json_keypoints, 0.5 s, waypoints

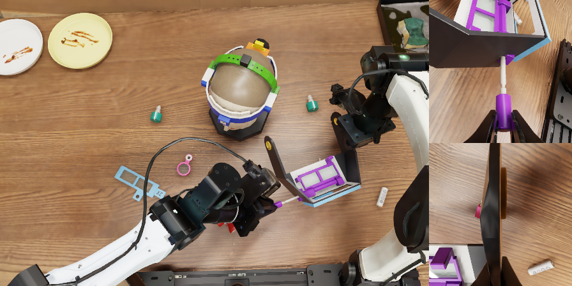R 288 -256 120, -17 9 -98, 34 -93 -15, 5. L 155 -64 132, 9 -81 -58, -83 -38 40, 11. Camera 36 34 888, 33 1 -94, -3 -100 -3
{"right": {"points": [308.6, -266.7, 237.4, 283.3, -243.9, 121.7, 291.9, -267.2, 117.9]}, "left": {"points": [143.7, 33.4, 201.3, 141.6, -70.0, 138.6, 167.7, -58.1, 125.9]}}

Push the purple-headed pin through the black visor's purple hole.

{"right": {"points": [308.6, -266.8, 237.4, 284.2, -246.4, 121.3, 291.0, -265.0, 118.3]}, "left": {"points": [149.3, 19.7, 198.5, 150.8, -82.1, 134.1, 167.5, -74.7, 125.9]}}
